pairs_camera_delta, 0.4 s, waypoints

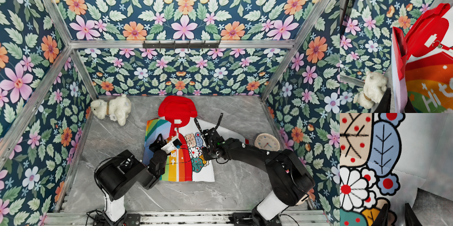R 201 215 940, -10 30 95, 96 -21 17, 24. L -44 122 906, 3 -72 69, 53 60 60, 14. Camera 902, 0 -61 -79

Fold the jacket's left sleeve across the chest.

R: position x=+2 y=+2 z=+0 rotation rx=-0.3 ry=+0.4 rz=-0.5 grip=-24 | L: position x=+6 y=+20 z=+23 rotation rx=-3.8 ry=-12.6 rz=+10.7 grip=-4
